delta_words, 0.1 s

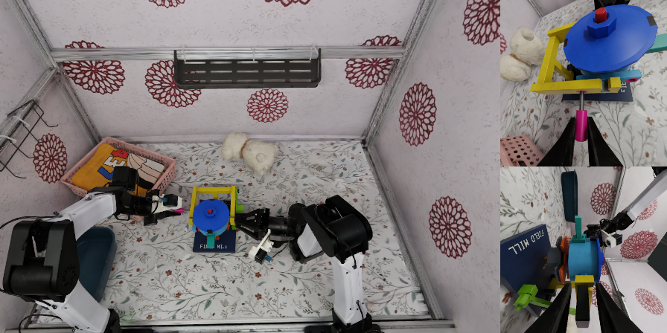R -34 780 436, -99 1 12, -1 -100 -4, 33. L -237 784 481, 72 65 25, 4 32 -95, 14. Camera 900, 0 76 65, 100 0 0

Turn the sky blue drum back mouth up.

R right 5 down 1 away 9 cw 3 open 1 L right 0 tipaway 0 close 3
